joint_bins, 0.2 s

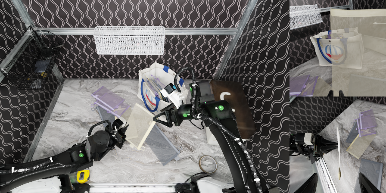R joints 15 69 83 -66 -47 -11, 224 -119 331, 22 82 -53, 75 -49 -44, 70. L joints -61 62 33 12 -26 2, 238 30 215, 80 -53 -27, -59 -79 -18, 11. Camera -129 -55 885, 63 0 -78, 0 -100 0

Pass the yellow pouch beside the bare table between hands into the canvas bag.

148 131 113 159 142 147 191 128 128 129 126 129 128 0
